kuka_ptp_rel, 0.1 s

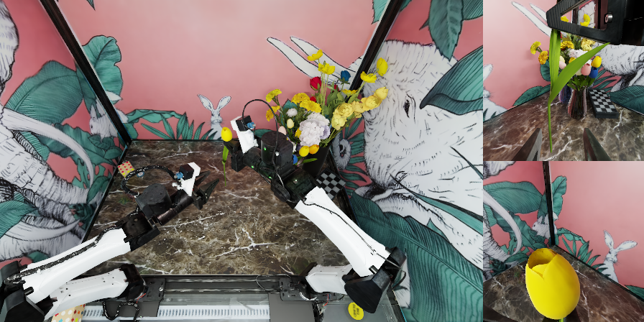R joints 39 75 81 -14 -9 2, 320 -20 434, 68 72 -14, 72 -69 -6, 4. L joints -46 59 42 15 -3 0, 259 33 335, 71 -71 -3, -71 -71 1, 41. Camera -118 -53 882, 63 -2 -77, 0 -100 2

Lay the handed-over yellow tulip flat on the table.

R: PTP_REL {A1 0.00, A2 -0.01, A3 -0.03, A4 0.03, A5 -0.02, A6 -0.15}
R: GRIP(0.0)
L: GRIP(39.6)
